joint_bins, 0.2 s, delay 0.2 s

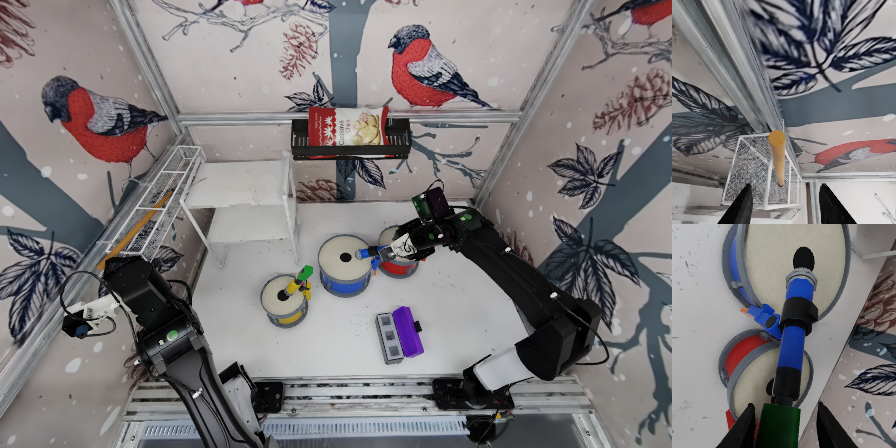R joints 25 87 87 -57 -6 -94, 337 -128 245, 42 33 -85, 74 41 53, 40. L joints 39 38 54 -23 -17 -83, 175 507 394, 54 83 -11, 20 1 98, 43. Camera -124 59 879, 65 -1 -76, -1 -100 0

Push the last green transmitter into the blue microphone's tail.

125 119 115 140 124 130 68 128 128 128 128 128 128 113
